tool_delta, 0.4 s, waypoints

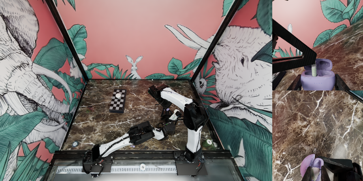R 259 750 466, 55 82 18, 51 -15 -85, 14. L 255 792 447, -2 -6 100, 83 56 5, 49. Camera 880, 1 77 63, 100 -1 0

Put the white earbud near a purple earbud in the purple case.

R492500502500499494496 L500500500500501500458
